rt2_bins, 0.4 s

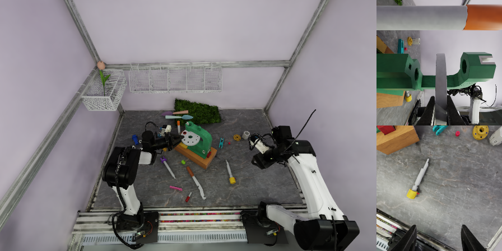R 222 -284 200, 30 18 -94, 50 -87 -1, 53. L 370 88 181, 27 -96 0, 0 0 100, 12. Camera -113 59 888, 63 -1 -78, -2 -100 0

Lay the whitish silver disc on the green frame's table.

0 128 128 128 128 128 128 109 131 116 116 128 128 128 255
